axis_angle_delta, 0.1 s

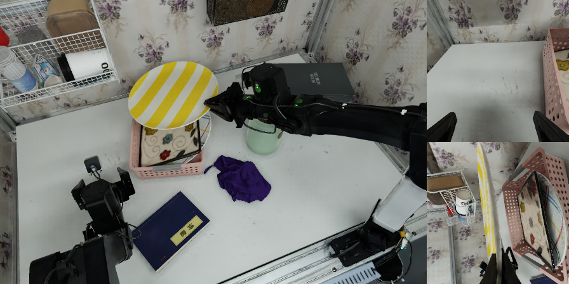R 422 -10 220, 67 64 -38, -24 -30 -92, 4. L 389 316 89, 93 9 -37, 7 -100 -6, 88. Camera -50 161 779, 53 -20 -83, -36 -93 0

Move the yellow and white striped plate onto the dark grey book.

right position: 0.3 -8.2 2.9; rotation: 0.08 -0.11 -0.99 12.8; gripper: 0.0
left position: 0.0 0.0 0.0
